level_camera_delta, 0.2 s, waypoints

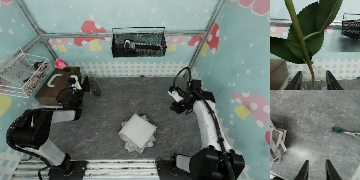R 241 604 344, -19 92 34, 89 1 46, 29. L -343 536 529, 6 -26 96, 100 -4 -7, 40. Camera 796, 0 78 62, 100 0 0

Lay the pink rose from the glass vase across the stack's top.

R500500500500498500501 L501506519495500501494
